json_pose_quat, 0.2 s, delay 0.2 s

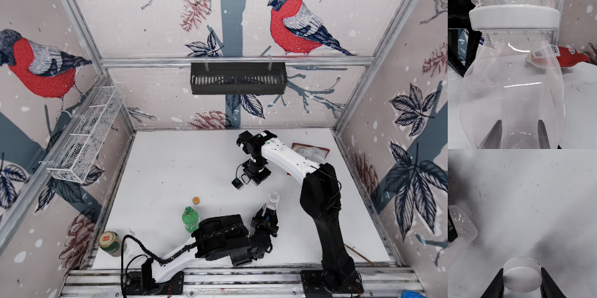R 359 -66 98, -1 -1 -100, 79 61 -2, 39. L 255 -122 50, 92 -39 -1, -39 -92 -2, 39. Camera -129 63 888, 64 0 -77, -1 -100 0
{"right": {"position": [0.359, -0.066, 0.098], "rotation": [0.001, -0.443, -0.897, 0.008], "gripper": 0.039}, "left": {"position": [0.255, -0.122, 0.050], "rotation": [0.130, 0.697, -0.147, 0.690], "gripper": 0.039}}

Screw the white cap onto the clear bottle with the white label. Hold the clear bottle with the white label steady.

{"right": {"position": [0.319, -0.090, 0.158], "rotation": [0.002, -0.376, -0.926, 0.004], "gripper": 0.000}, "left": {"gripper": 0.000}}
